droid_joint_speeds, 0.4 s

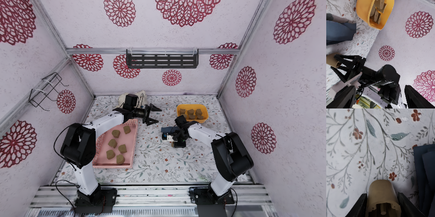R joints 24 101 60 -39 -16 -64, 288 -123 33, 6 31 -95, 100 -1 6, 44. L joints -22 113 82 -7 61 -83, 393 -14 195, 2 -95 -30, 45 -26 85, 71. Camera -52 -41 799, 64 -1 -77, -1 -100 0

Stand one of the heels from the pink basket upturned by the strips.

[0.01, 0.02, -0.03, 0.00, 0.00, 0.00, 0.32, 0.00, 0.00, 0.00, 0.00, 0.00, 0.00, 0.18]
